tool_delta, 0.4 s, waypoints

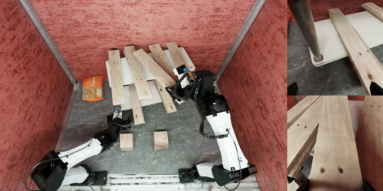R 130 597 451, -56 49 67, 80 11 59, 65. L -148 848 419, 13 45 88, 99 -1 -13, 93. Camera 1005, -1 83 56, 100 2 0

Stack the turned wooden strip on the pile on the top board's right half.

R553544513470508504482 L501553524526492487501
